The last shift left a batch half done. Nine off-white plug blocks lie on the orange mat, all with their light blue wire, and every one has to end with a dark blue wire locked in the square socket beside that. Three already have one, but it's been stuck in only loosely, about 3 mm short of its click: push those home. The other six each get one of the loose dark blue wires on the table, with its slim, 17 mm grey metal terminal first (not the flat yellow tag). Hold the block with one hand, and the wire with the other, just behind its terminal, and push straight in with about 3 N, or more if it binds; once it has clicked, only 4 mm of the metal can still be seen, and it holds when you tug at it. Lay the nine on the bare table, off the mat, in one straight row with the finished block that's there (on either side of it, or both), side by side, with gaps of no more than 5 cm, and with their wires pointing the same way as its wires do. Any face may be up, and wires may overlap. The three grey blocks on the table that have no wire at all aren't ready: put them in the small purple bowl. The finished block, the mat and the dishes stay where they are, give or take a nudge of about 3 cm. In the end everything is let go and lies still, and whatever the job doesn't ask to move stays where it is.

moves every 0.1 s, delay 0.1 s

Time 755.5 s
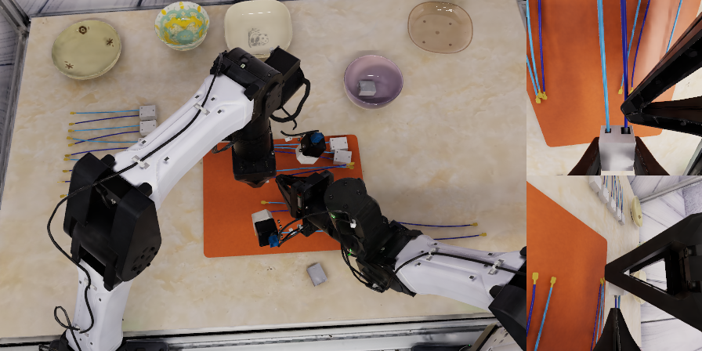C568 R500691323436541565494413549001 L489694326500599485509485402024

R502500501 L495498500
R502501501 L496499500
R503501501 L497499500
R503501501 L497499499
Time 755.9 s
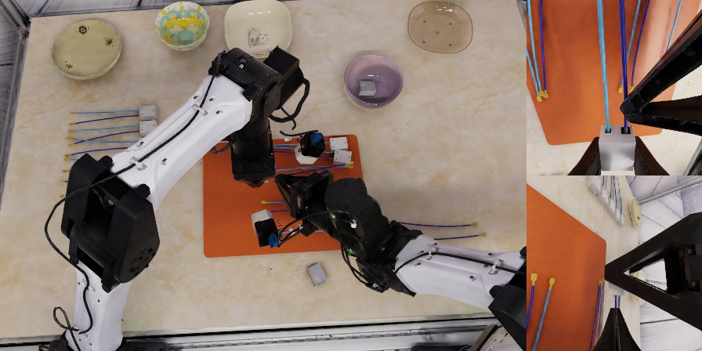C568 R500691323435540565494413548001 L489694326500599486509486401024

R502501500 L497499499
R502501500 L497499499
R502501500 L498499499
R502501500 L498499499
R502501500 L498499499
R502501500 L498499499
R502501500 L498499499
R502501500 L498499499
R501501500 L498500499
R501502500 L498500499
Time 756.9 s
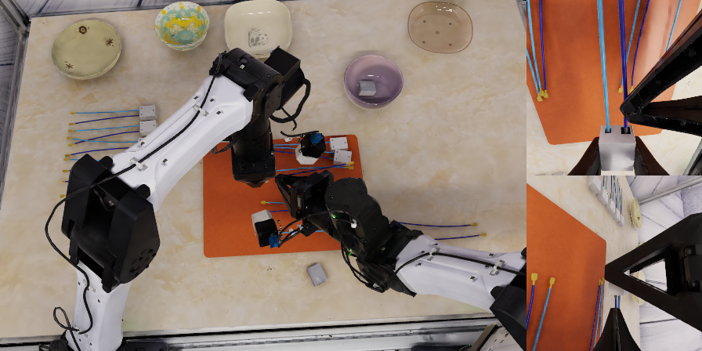C568 R500691323435540565494413548001 L489694326500599486508486401024

R501502500 L498500499
R501502500 L498500499
R500501499499500500514 L500500500
R498500498500500500513 L502500500499500499490
R498500499500500500510 L503501500
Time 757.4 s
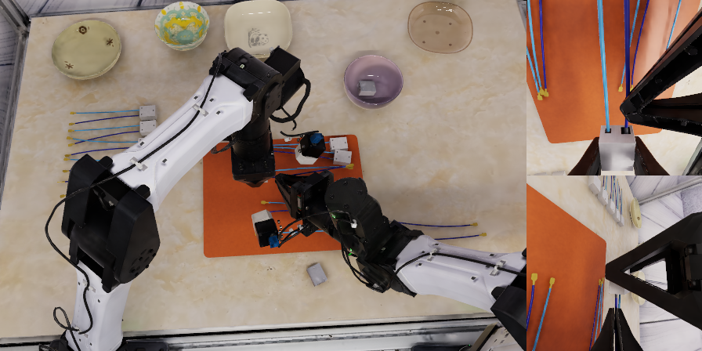C568 R500691323435540565494413548008 L488693326498599486508486401024

L507502501
R507493489 L508502502500500497490
R516487479 L508503502500500496490
R519486475 L508503502500499496490
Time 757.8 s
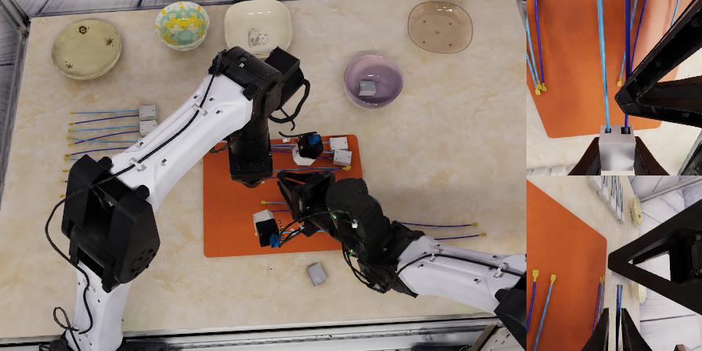C568 R501690322436540565494413548013 L487693325496599486509486401024

R519498486492501498521 L503504501500491497490
R517513499483502495521 L498504501501483499490
R518523507476504492511 L492504500501476500490
R519522511473505493500 L489501500502472500490
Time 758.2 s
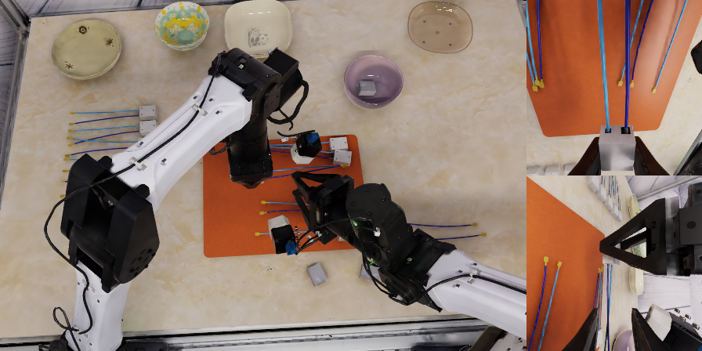C568 R508686320438544565494415552033 L486694325496599485516486402024

R517521508472505493500 L489498501503470500490
R518525504470505493500 L489497502504470500490
R518531502469505491500 L489499502504469500490
R519533501469506491500 L488501501504469501490
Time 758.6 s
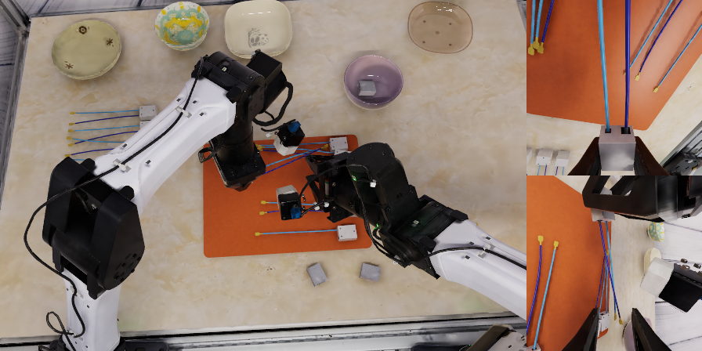C568 R513686327447561559494428569033 L481694324496599485543488410024

R520531500469507491500 L488501502504469501490
R520529500470507491500 L488500503504469501490
R520527500470508491500 L487500503504469501490
R520527500470509490500 L486501503504469501490
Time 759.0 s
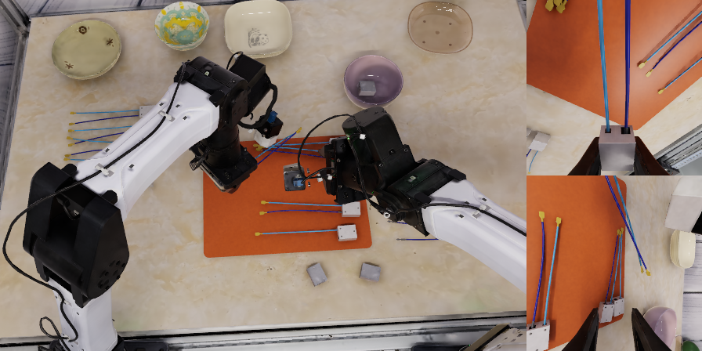C568 R519690332459578547494446584033 L476694322497599486567491427024

R521528498471510490500 L486501503504469501490
R522529498471511489500 L487501503504469502490
R524531497472512488500 L487501503505469502490
R525531498472512487500 L487502502505469502490
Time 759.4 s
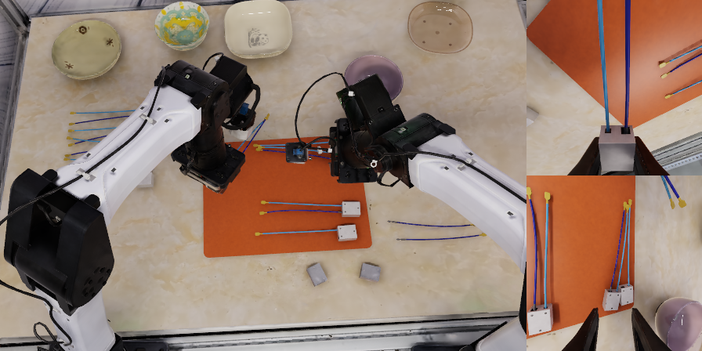C568 R524694337472590532499466594033 L471694322498599486586494449024

R526531497473513486500 L486502502504469502490
R526531497474513486500 L486501504504469501490
R527530497474514485500 L485502504504469501490
R527530496474514484500 L485502503504469502490
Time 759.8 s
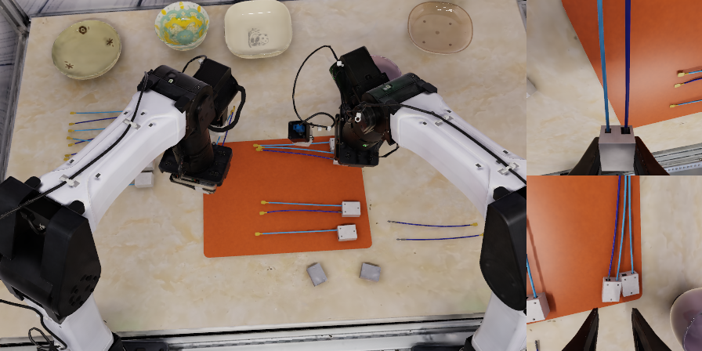C568 R530700342487598517508484598033 L466694321499599487597498476024

R521524492480510488500 L485502502505470502490
R515519486485507492500 L485502502505470502490
R510513481488504495500 L484502502505469502490
R506511485491502497500 L484502503504469502490
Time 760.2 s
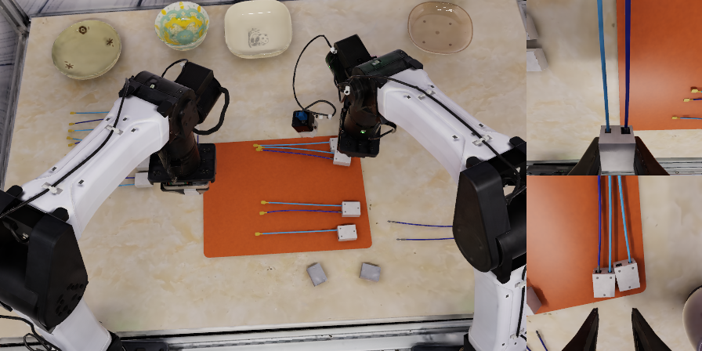C568 R534704344498600505515495599033 L461694320499599489600501505024

R504511489493502498500 L484503504504469502490
R503511491494501498500 L484503503504469502490
R502510492494501499500 L484503502504469502490
R501509494495501499500 L484502502504469502490
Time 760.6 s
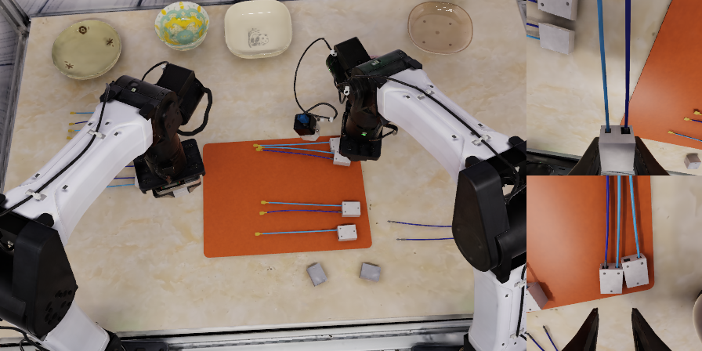C568 R535705342500600502517498599033 L456694319500599490594504534024

R501505497 L484502502504470502490
R499500500 L483503502504470502490
R499498501 L482504501504469502490
R499498501 L482504501504469502490
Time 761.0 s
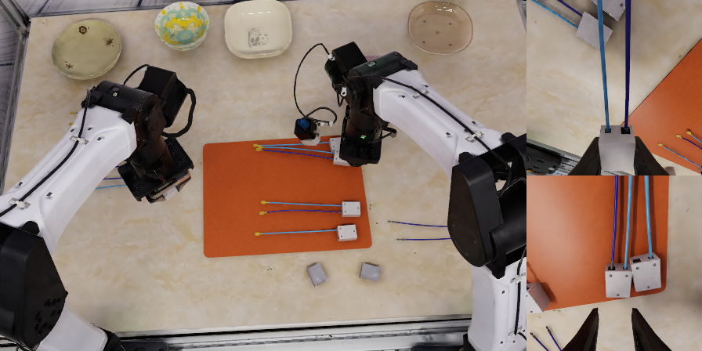C568 R536707341502600498517502598033 L451694318501600492580505560024

L483503502504469502490
L483503502504470502490
L483504502504470502490
L482504501503469502490
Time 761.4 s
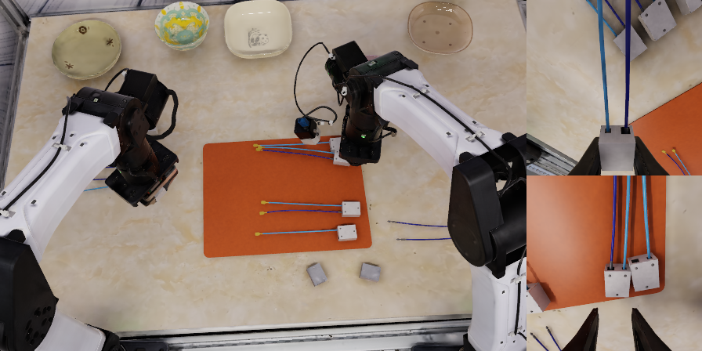C568 R536707341501600498518502598033 L446694318501600494559504581024

L482504501503469502490
L482504501503469502490
L482504500503470502490
L482503500503470502490
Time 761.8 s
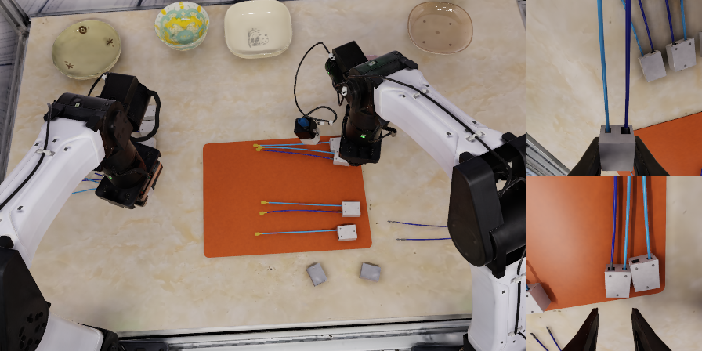C568 R536707341501600498518502598033 L441694317502600495532504595024

L482504500503470502490
L482504500503469501490
L489519500502479501490
L495533501502489501490
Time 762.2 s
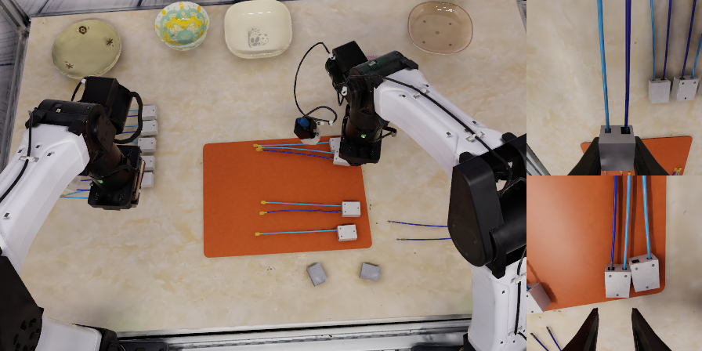C568 R536707341501600498518502598033 L436695317502600497504503600024

L501542502502497501490
L502539505
L502534510
L501530512
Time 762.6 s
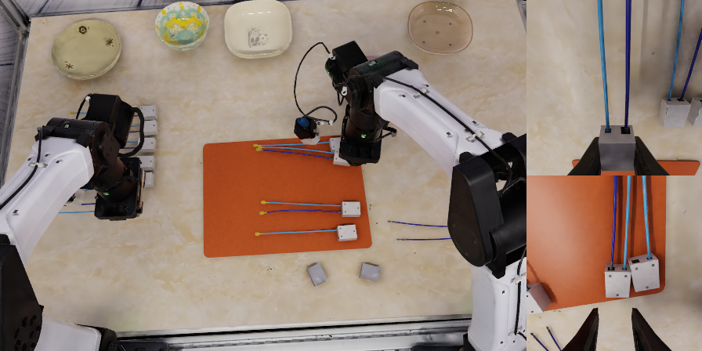C568 R536707341501600498518502598033 L435704315502600497498503600025

L501523510
L501521509
L500518509
L500517508
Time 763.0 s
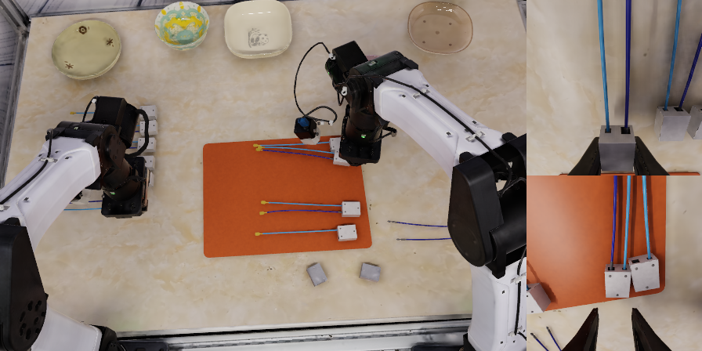C568 R536707341501600498518502598033 L435709318502600499498501600025

L499515508
L500513509
L500511511
L500510511
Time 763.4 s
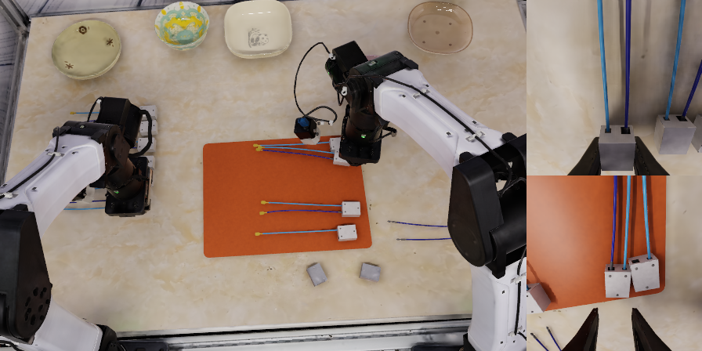C568 R536707341501600498518502598033 L435712320502600498498502600025

L500509512
L500507509
L499506507
L499506505
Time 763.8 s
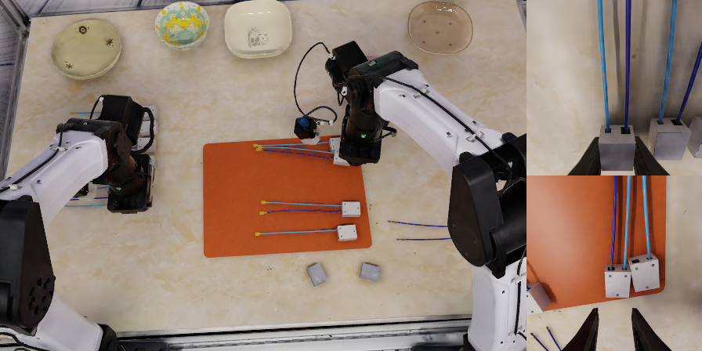C568 R536707341501600498518502598033 L436713321502600498498502600025

L499506504
L499506504
L499506504
L499505503
L499503502
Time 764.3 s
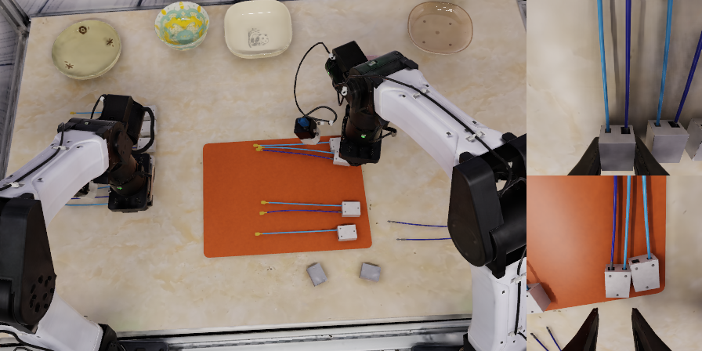C568 R536707341501600498518502598033 L435714322501600499498501600025

hold
hold
hold
hold
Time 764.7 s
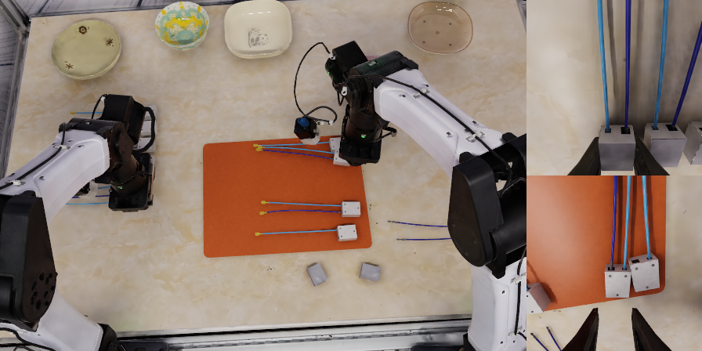C568 R536707341501600498518502598033 L435715323501600499498501600024

hold
R501506500
R502512501
R502517500
R501519500
R500517501
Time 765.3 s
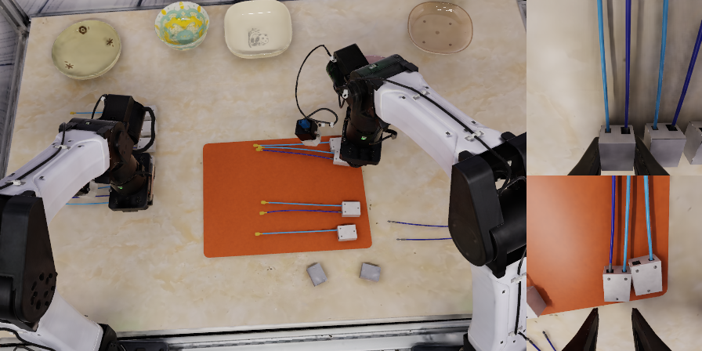C568 R536709341501600498518501598033 L435715323501600499498501600024

R500516501
R497514501
R496514499
R493513499
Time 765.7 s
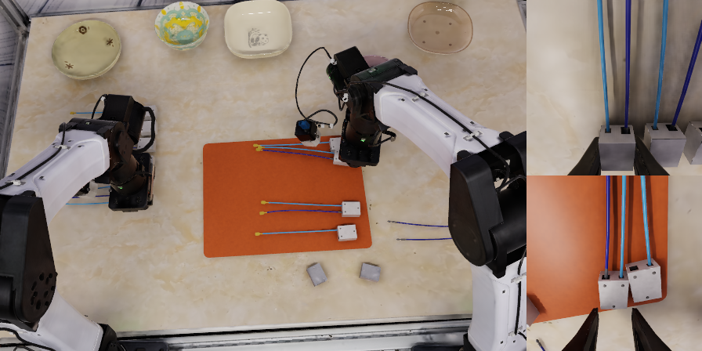C568 R536710342500600500518500598033 L435715323501600499498501600024

R491513499
R492513499
R489511500
R487509500
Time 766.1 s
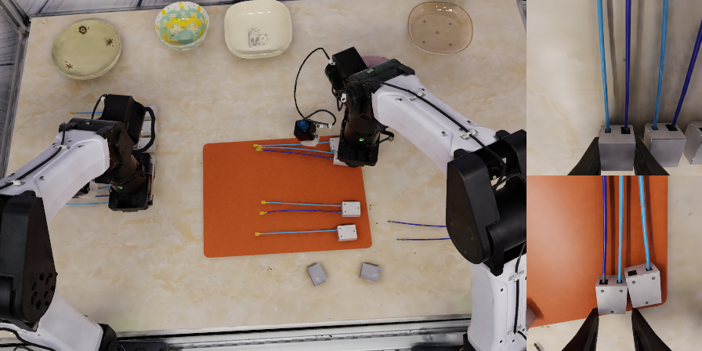C568 R535711342500600500518500598033 L435715323501600499498501600024

R489509500
R492510497
R495510495497499499500
R496510495497499499500
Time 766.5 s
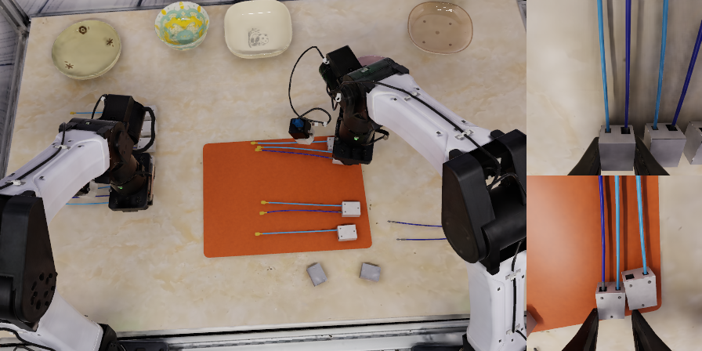C568 R533711344499600501518499598033 L435715323501600499498501600024

R496511495497499499500
R496511495497499499500
R497510496497499499500
R498507497
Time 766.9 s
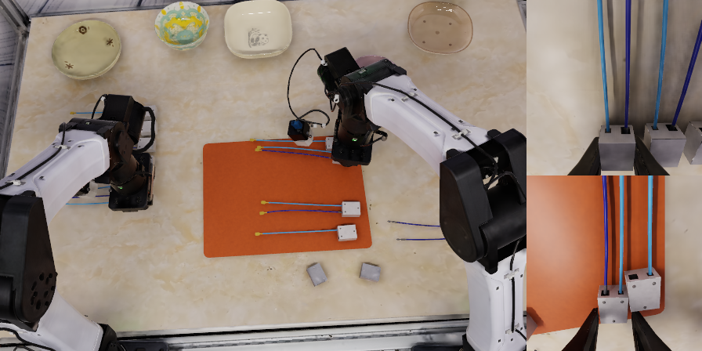C568 R533712343500600500518500598033 L435715323501600499498501600024

R499502499
hold
R499498501
R499498501
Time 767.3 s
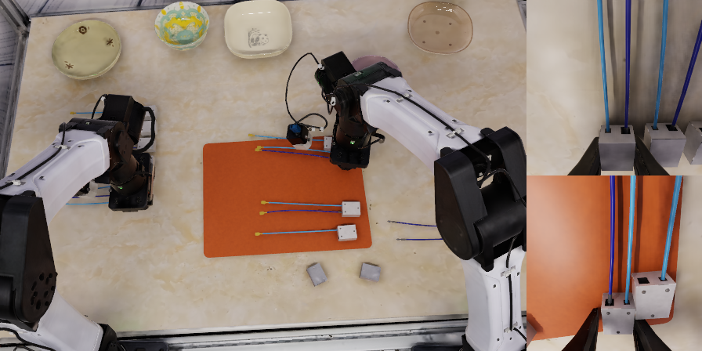C568 R532714342501600498517501598033 L435715323501600499498501600024

hold
hold
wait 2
R498500500 L500501500500500500514
R496501501 L500501500500500500509
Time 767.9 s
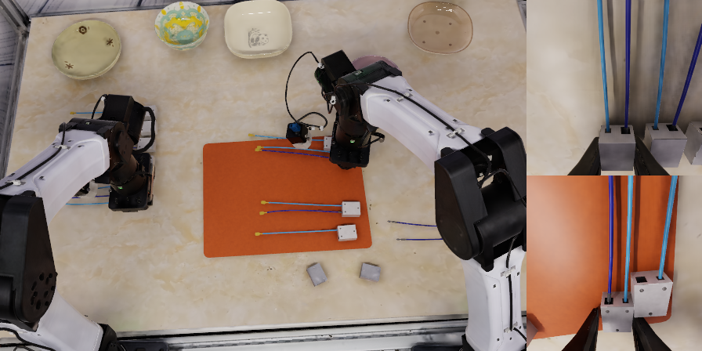C568 R532714342500600499517501598033 L435715323501600499498501600025

R497501501 L500501500500500500507
R498502500
R500502499500500500486 L500495500
R500501500500500500486 L500489500
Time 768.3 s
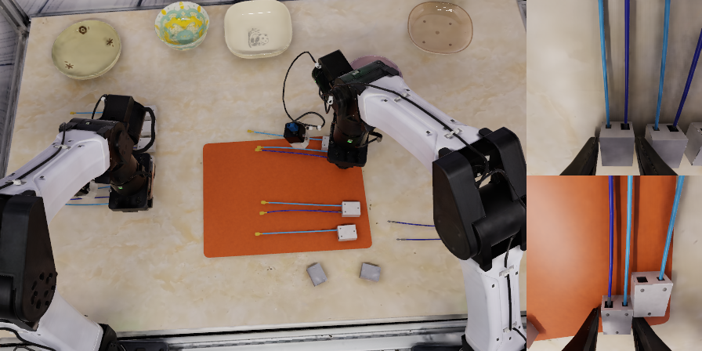C568 R531713343500600499517501599030 L435715323501600499498501600033

R501501500500500500473 L500480500
R500501500500500500476 L501471502
R501495500500500500477 L501461504
R501489500500500500477 L501455502
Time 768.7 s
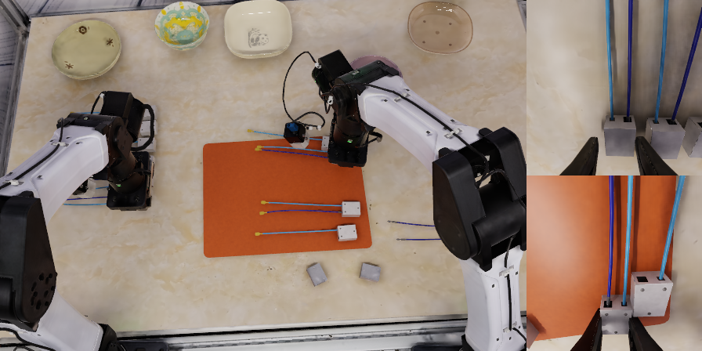C568 R531713343500600499517501599024 L435712322501600497498503600033

R500478500 L500464500
R500468500 L500477497
R495458498500503500490 L499488496
R491452493500507500490 L500491498
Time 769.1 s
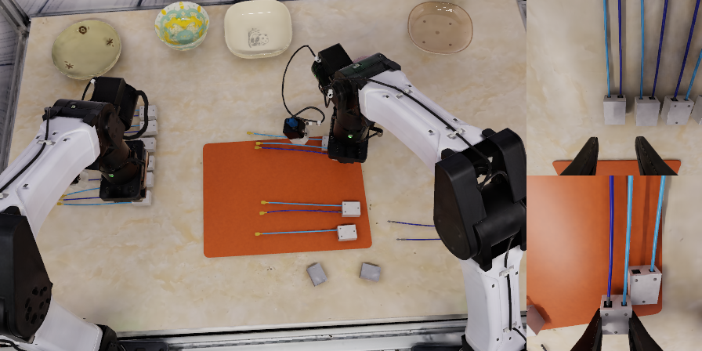C568 R531709343500600498517501598024 L435703323501600498498502600033

R487449490500509500490 L500491501
R480454485499513499490 L501491502
R475458483499518499490 L501492503
R480469484499517499490 L501493504
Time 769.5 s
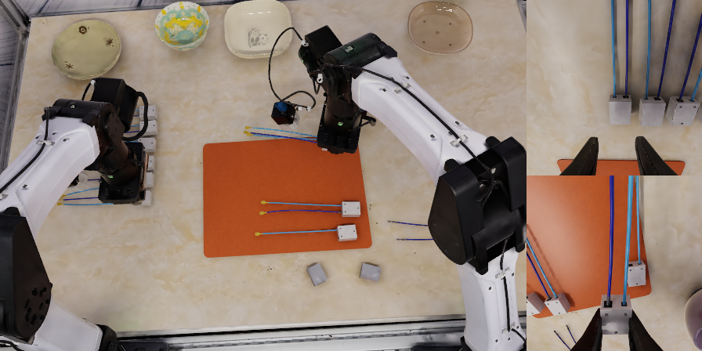C568 R524696342499600500525500597024 L435703322501600497498503600033

R478485483498520499490 L500496503
R475498482496523498490
R467502485497526498490
R460502486499528499490
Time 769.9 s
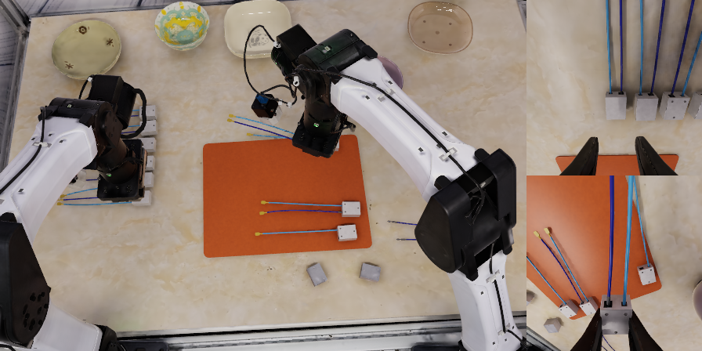C568 R515690338499600500542500591024 L435701323501600499498501600033

R465511485499527499490
R471520485499527499490
R484518492500521499490
R495528497500514499490
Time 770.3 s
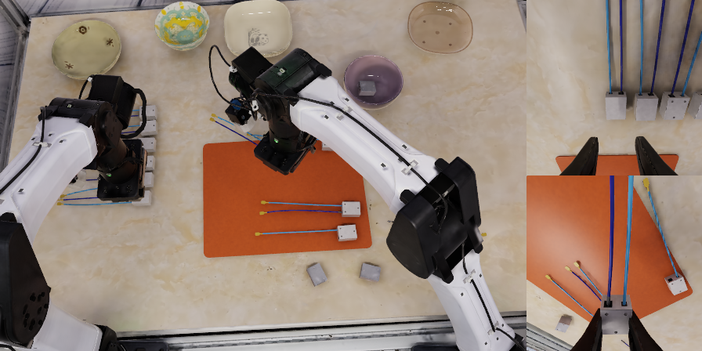C568 R503693331500600499561501579024 L435701323501600499498501600033

R503537501501509500490
R506542502502505500490
R502532506504503503490
R495519513507502505490
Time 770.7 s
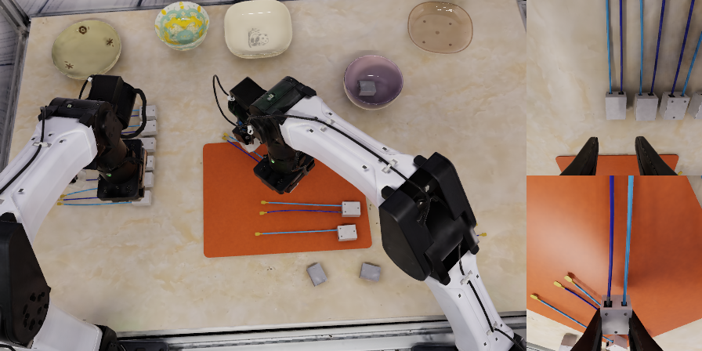C568 R505708327505600493567502574024 L435701323501600499498501600033

R493510515508501506490
R495507513507501504490
R498505509505501503490
R500503508504501502490
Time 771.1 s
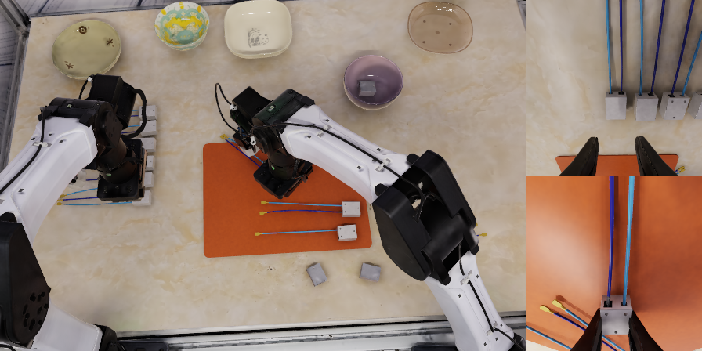C568 R503713328503600496568501574024 L435701323501600499498501600033

R500503508504501502490
R500503507504501502490
R500504507503501502517
R500504508503501502517
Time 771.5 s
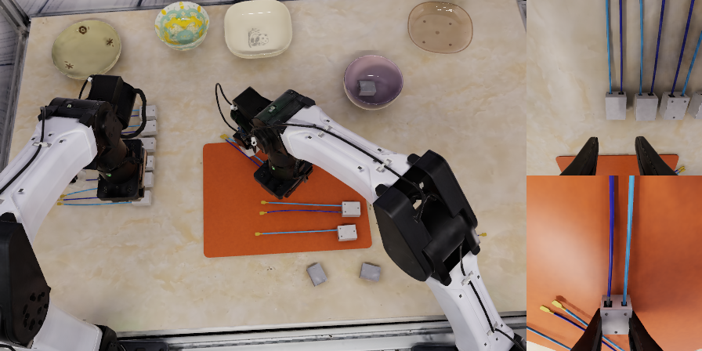C568 R503713328502600496568501573025 L435701323501600499498501600033

R501504507503501501515
R502503505
R503495503
R503486503
